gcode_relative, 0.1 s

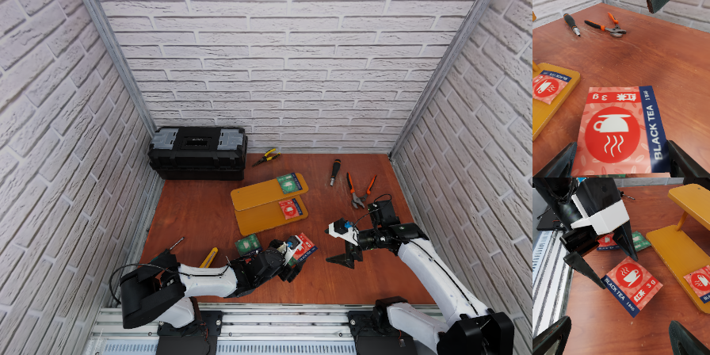R 194 -139 184, 9 82 -57, 99 -12 -1, 89. L 195 -32 109, 56 -68 -47, -78 -63 -1, 77. Camera -115 62 931, 61 0 -79, 0 -100 0

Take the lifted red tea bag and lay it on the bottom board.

T1 G91 G1 X0.0 Y0.0 Z0.0 A0.0 B0.0 C0.0 S88.8
T2 G91 G1 X11.2 Y2.6 Z-1.5 A0.1 B0.1 C4.0 S72.5
